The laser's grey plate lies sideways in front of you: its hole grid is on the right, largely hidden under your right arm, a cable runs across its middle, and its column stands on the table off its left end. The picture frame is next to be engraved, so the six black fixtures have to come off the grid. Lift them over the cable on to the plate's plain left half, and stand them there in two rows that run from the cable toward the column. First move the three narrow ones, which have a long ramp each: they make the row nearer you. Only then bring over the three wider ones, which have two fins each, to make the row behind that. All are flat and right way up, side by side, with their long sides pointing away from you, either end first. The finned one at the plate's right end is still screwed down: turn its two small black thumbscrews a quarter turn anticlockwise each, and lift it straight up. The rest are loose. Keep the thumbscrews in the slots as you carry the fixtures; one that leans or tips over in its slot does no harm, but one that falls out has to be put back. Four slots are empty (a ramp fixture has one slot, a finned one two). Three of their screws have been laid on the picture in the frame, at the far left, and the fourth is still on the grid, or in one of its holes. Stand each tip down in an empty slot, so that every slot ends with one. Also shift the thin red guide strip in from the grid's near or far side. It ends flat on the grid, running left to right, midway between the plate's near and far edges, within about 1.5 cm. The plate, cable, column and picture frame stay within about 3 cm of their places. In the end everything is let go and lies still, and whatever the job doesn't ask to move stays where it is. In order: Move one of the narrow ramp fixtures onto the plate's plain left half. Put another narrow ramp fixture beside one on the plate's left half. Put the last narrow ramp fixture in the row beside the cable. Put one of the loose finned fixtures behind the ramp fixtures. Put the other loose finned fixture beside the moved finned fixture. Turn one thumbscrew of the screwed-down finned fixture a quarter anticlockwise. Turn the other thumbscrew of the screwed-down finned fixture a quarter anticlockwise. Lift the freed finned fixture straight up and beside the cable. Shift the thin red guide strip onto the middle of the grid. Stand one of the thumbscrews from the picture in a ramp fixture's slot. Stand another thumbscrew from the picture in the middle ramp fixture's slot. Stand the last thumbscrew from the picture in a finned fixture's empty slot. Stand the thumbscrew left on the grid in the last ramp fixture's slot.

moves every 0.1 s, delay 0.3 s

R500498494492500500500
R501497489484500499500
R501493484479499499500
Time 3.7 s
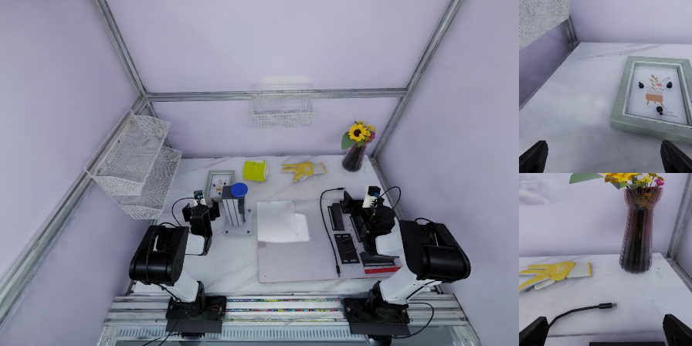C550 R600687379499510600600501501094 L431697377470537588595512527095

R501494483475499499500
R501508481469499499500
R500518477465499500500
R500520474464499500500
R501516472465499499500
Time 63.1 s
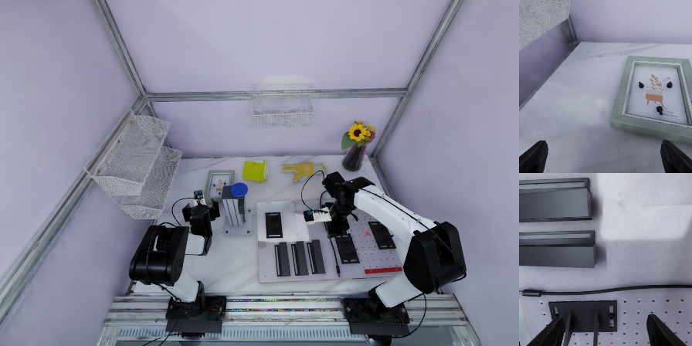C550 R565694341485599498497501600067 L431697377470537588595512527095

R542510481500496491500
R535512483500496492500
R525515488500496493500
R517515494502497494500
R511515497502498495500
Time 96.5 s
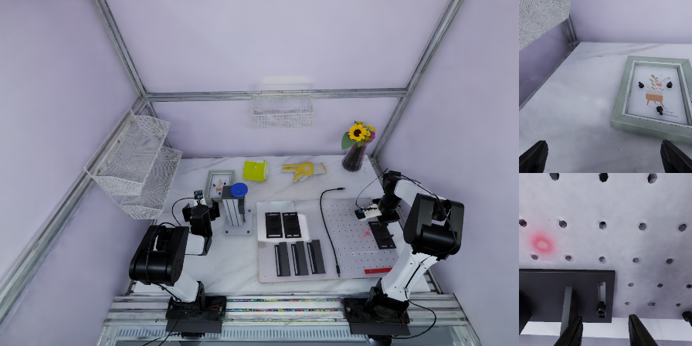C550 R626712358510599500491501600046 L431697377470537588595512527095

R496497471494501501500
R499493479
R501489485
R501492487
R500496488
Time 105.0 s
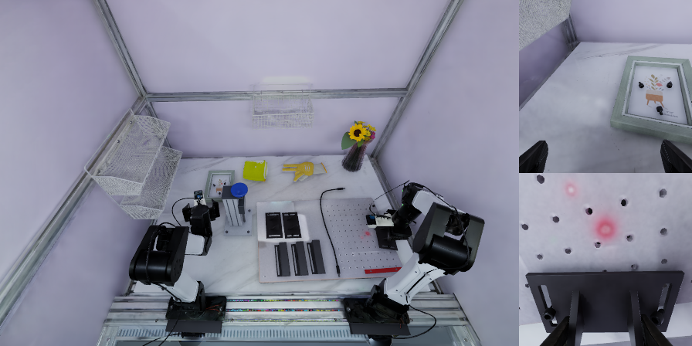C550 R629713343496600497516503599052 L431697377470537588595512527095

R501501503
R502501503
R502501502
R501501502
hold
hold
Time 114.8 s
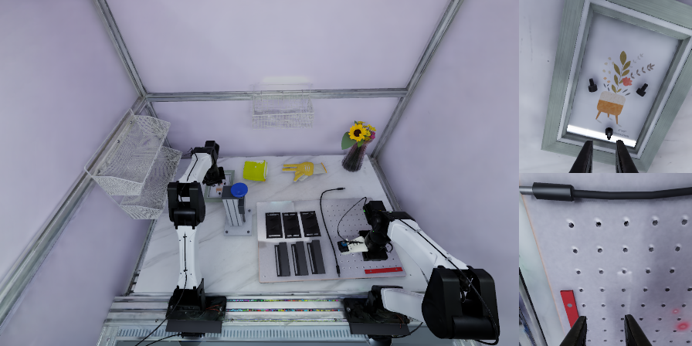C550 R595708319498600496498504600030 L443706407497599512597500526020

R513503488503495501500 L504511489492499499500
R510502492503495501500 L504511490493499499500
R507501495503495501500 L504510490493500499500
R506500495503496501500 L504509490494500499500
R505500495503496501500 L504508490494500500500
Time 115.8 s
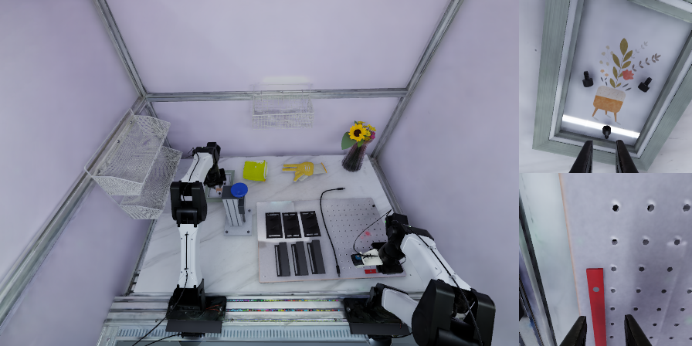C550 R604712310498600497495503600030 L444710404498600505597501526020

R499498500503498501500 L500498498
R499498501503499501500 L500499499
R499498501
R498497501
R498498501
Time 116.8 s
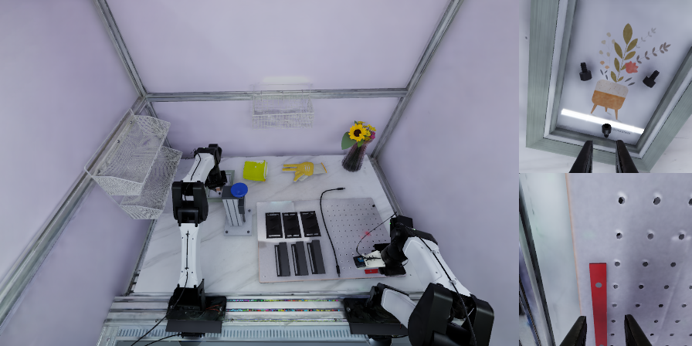C550 R605712310497600500493500600030 L445711403498600501596502527020

hold
hold
L500498500
L500498500
L500498501
L500498501
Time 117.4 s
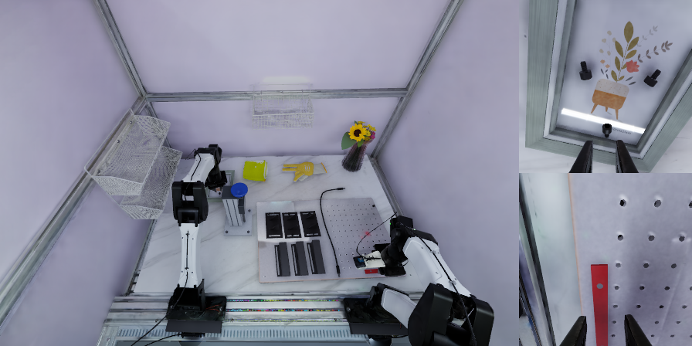C550 R605712310497600499492500600030 L445711403498600501596502527020

L500498501
L500498501
L500498501
L500498501
L500498501
L500498501
L500498501
L500498501
R501506498 L501500502
R501511495 L502502502
R501516496 L502505502
R501516501 L501507501
R502511506 L500508501
R503510507 L500510500
R502510506 L500510500
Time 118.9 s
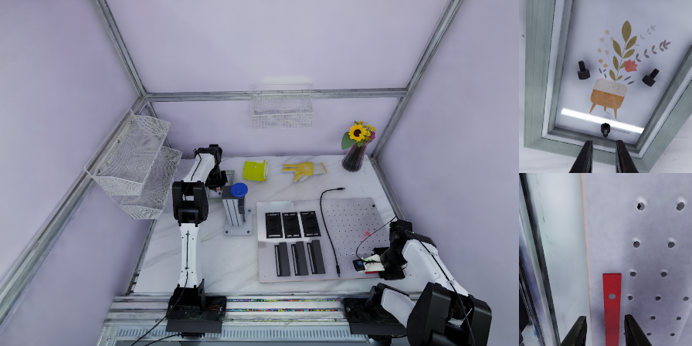C550 R604716307496600497494502600030 L445712403498600501596502527020

R502509505 L500510500
R501506504 L500511500
R502504504 L500512500
R502504505 L499513500
R502504505 L500513500
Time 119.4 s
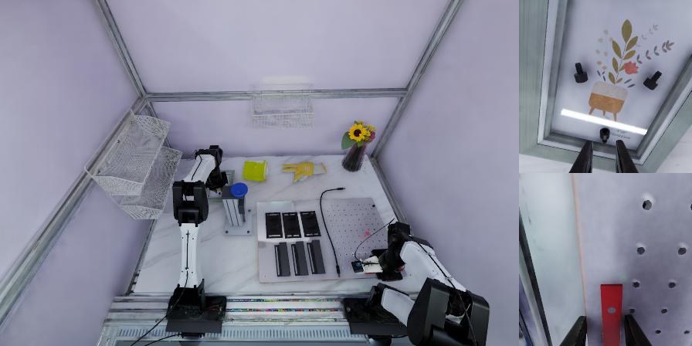C550 R605719307496600498494501600030 L445713403498600501596501527020

R502504505 L500510501
R502503504 L500510500
R501503504 L500508500
R501503504 L500508499
R501504504 L499507499
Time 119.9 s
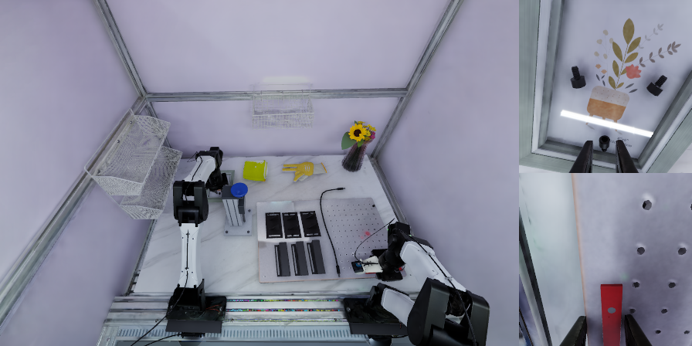C550 R605719307496600498494501600030 L445716403498600501596501527020

R502504504 L499507499
R502504504 L500506499
R502504504 L500506499
R501504504 L500505499
R501504504 L499505499
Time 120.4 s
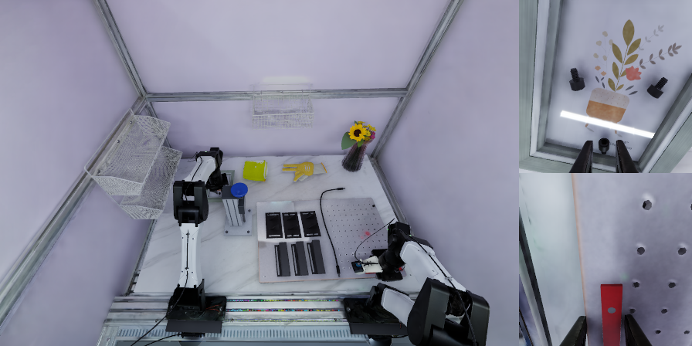C550 R605719307496600498494501600030 L445716403498600502596501527020

R501503504 L499504499
R502503504 L500504499
R502504504 L500503499
R502504504 L500503499
R502503505 L500503499
R501503504 L500503499
R501503504 L500503499
R502503504
R502504504
R502504504
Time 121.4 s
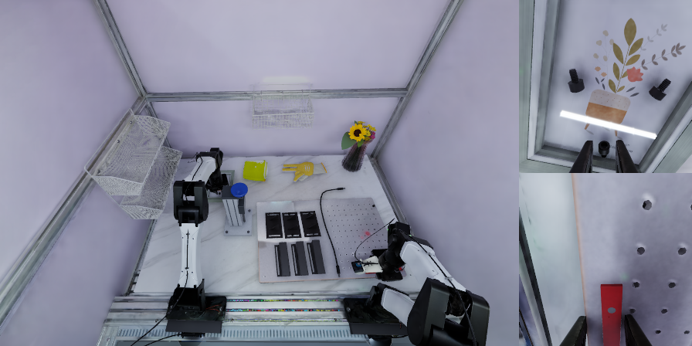C550 R605719307496600498494501600030 L445717403498600501596501527020

R502504505
R501504504501499499478 L500500500500500500481
R501503504501499499478 L500500500500500500481
R501503501499499499489 L500500500500500500493
R501503500499499499494 L500500500500500500493
R501503500499499499494 L500500500500500500493
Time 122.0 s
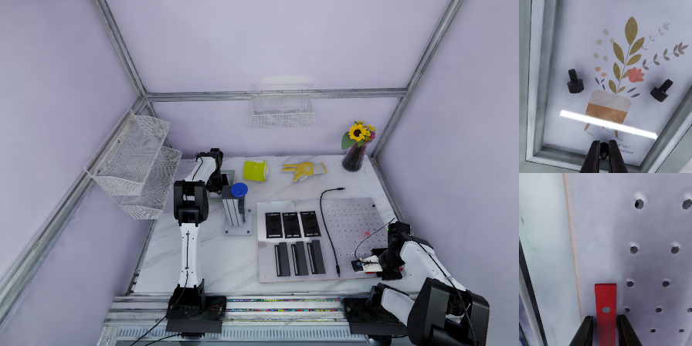C550 R605719309496600500494500600017 L445717403498600501596501527008

R501503500499499499494
R501502500 L500498500
R501500500 L500496500
R501496500 L500496504500507500493
R501491500 L499496509500513500493
R499486514 L499496514501518500493
R497482528 L498496516501522499493
R496484541 L498497510500517500493
R496489545500503499490 L498498505500512500493
R496494540501504499490 L498499500500507500493
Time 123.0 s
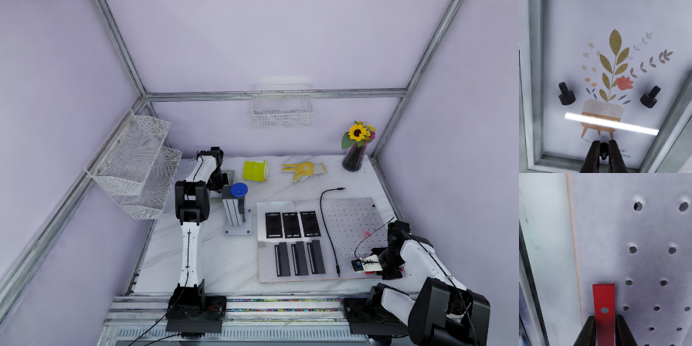C550 R604717310496600499492501600014 L446717405498600501598501518008

R496495543502505498490 L498499500500504500493
R496495546502504498490 L497500500500503500493
R496495546502504498490 L497500500
R497496545503504498490 L498500500
R497497539502503498490 L497500500
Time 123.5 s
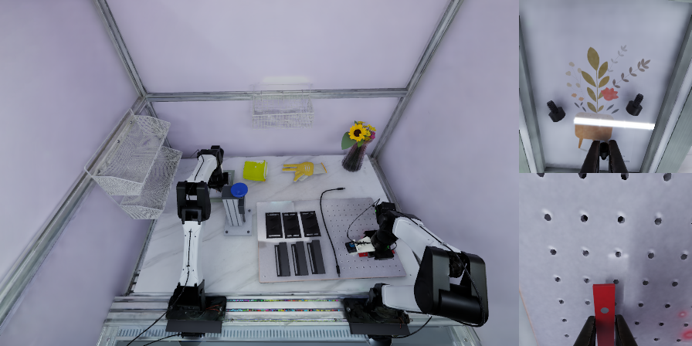C550 R601715327496600497491503600014 L446717407499600501600501507008

R497498535502503498490 L497500500
R497499529501502498490 L497500500
R498502523 L498500500
R499504519 L498501500
R500504517 L498500500
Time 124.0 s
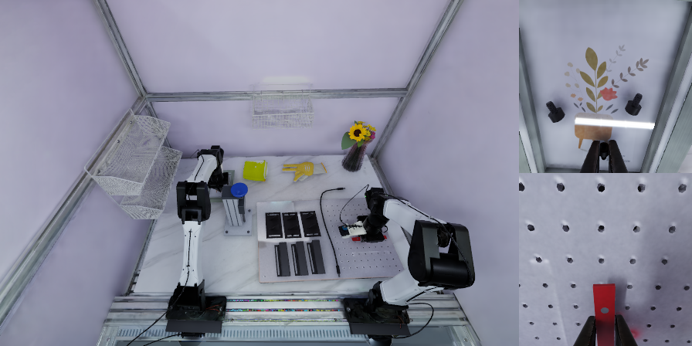C550 R600715340496600498493502600014 L446717407499600501600501506008

R500503517 L498500500
R500502517 L498501500
R500501514
R500503511
R500505509
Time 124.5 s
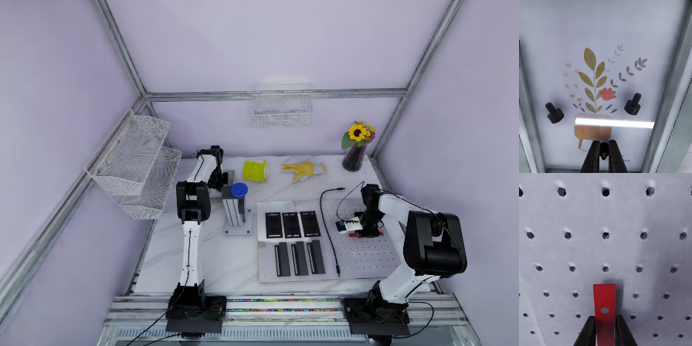C550 R599717345496600497494503600014 L446717407499600501600500504008

R501506508
R501505507
R501503505
R500502504
R500502503
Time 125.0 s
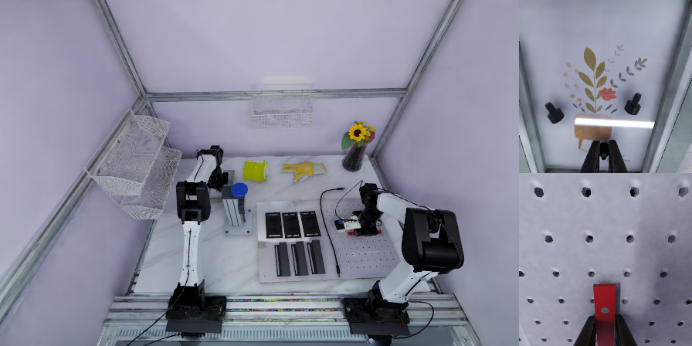C550 R599718347496600498494502600014 L446717407500600501600500504008

R500502502
R501502502
R501501502
R501500502
R501500502
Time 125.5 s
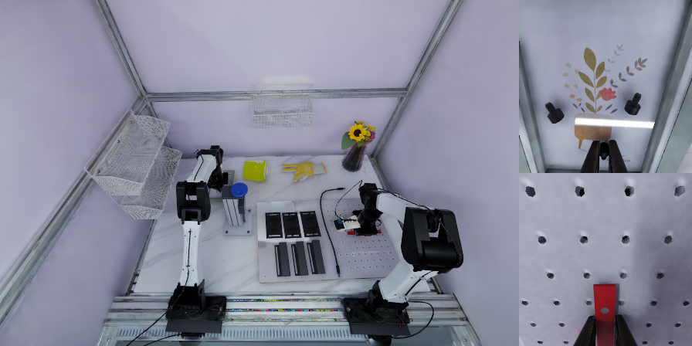C550 R599719347497600498494501600014 L446717407500600501600500504008

R501500502
R501499502
R500500502
R500500502
R500500502
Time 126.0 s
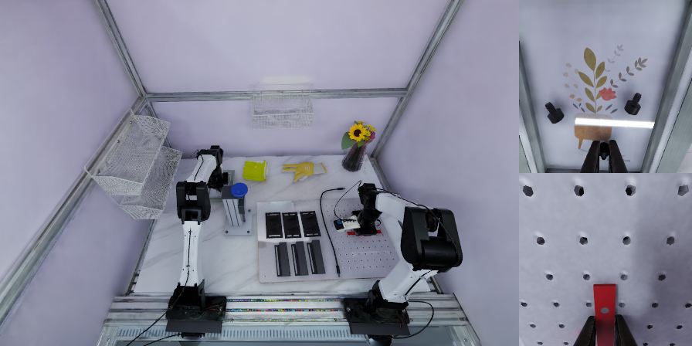C550 R599719347497600498495502600014 L446717407500600501600500504008

R500500502
R500500502
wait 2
L499500500
L500500500
R500500501501501501517 L500500500500500500514
R500500501501501501517 L500500500500500500512
R500500501501500501514 L500500500500500500509
L501498501
R499500495 L502497502
R499500495 L502497502
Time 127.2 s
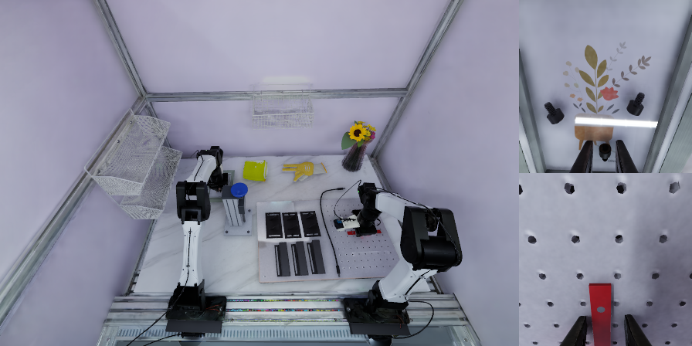C550 R599719349498600500495500600030 L446718407500600501600500505020

R499500495 L503496498
R498500495 L503494495
R498500495 L503494494501501500500
R498500496 L504494492
R499500497 L504494490502502500500
R499500497 L504494488
L503495489
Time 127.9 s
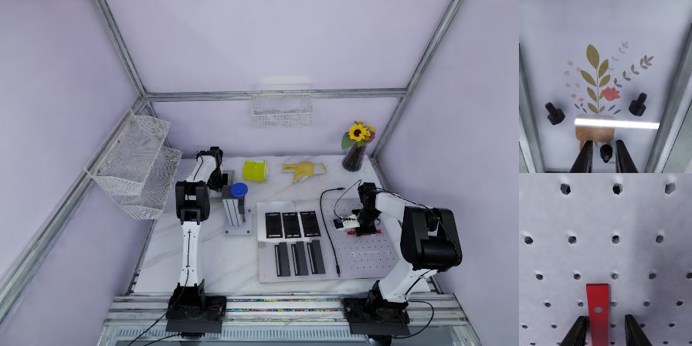C550 R599719349498600500495500600030 L446718407500600502600500505019

L504496494
L504497495
L504498494
L503499493
L503498493
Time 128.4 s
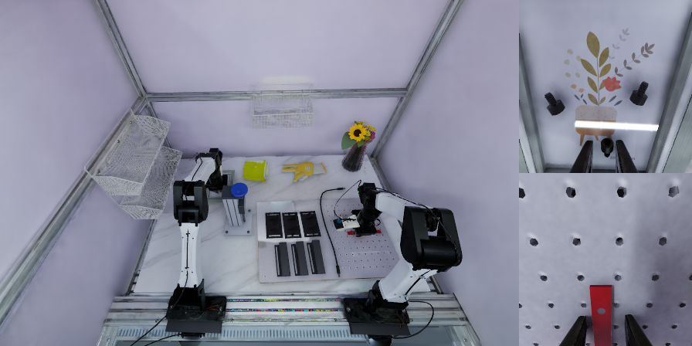C550 R599719348497600499495501600030 L446718405500600504600500504019

L504498493
L504498493
L504498493
L503498494
L503499495
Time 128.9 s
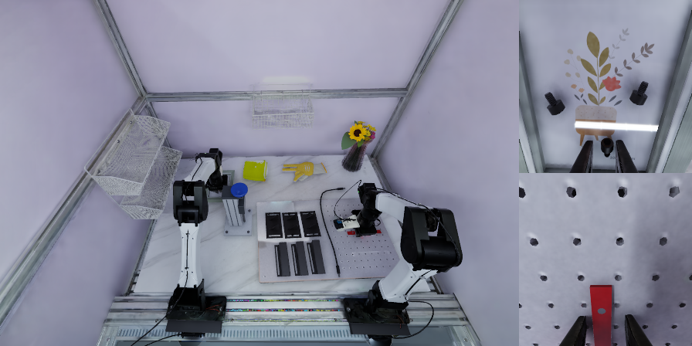C550 R599719348497600499495500600030 L446718405500600504600500504019

L503498495
L503498496
L502498497
L502498497
L501498498
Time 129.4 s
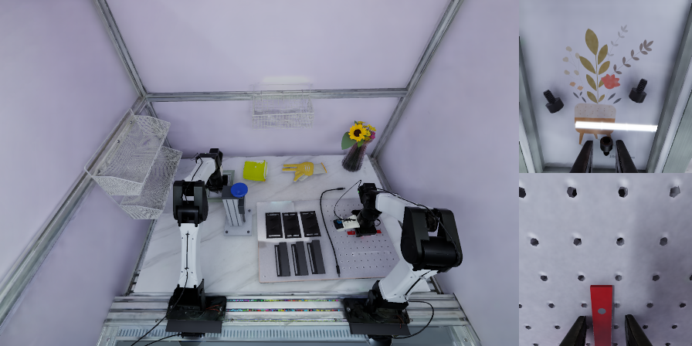C550 R599719348497600499494500600030 L446718405499600505600501504019

hold
hold
L500498502
L500498503
L500499503
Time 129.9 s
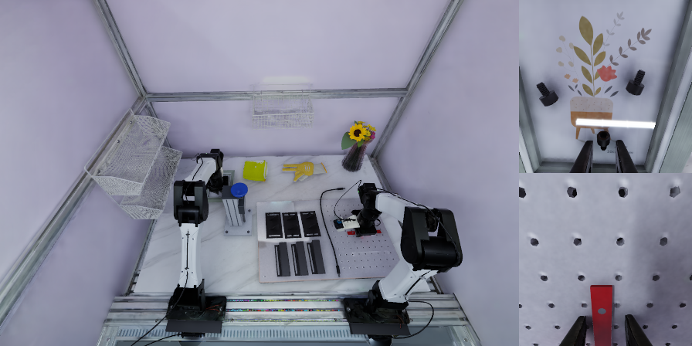C550 R599719348497600499494500600030 L446718403499600502600501503019

L500496501
L500494499
L500496499
L500497500
L500498503
L499499503
L500499503
L500499503
L500499503
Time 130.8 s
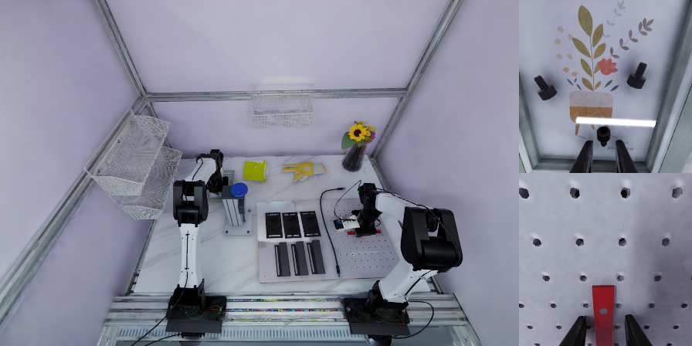C550 R599719348497600499494501600030 L446718402499600502600501503019

L500499503
L500499503
L500499503
L500499503
L499499502
